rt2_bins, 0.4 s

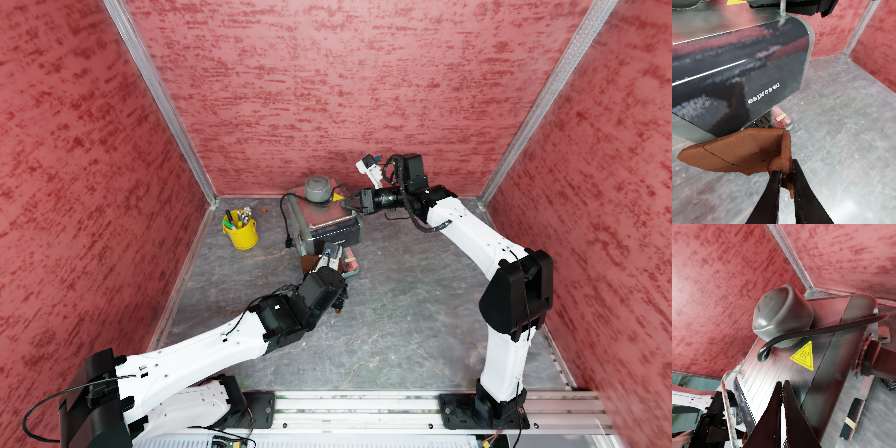R 441 28 287, 19 91 -37, 69 -39 -60, 0. L 270 57 202, 78 -32 -54, -36 -93 4, 9. Camera -53 59 798, 64 0 -77, 0 -100 1

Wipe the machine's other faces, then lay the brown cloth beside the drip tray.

0 128 128 128 128 128 127 255 142 129 128 128 127 128 255
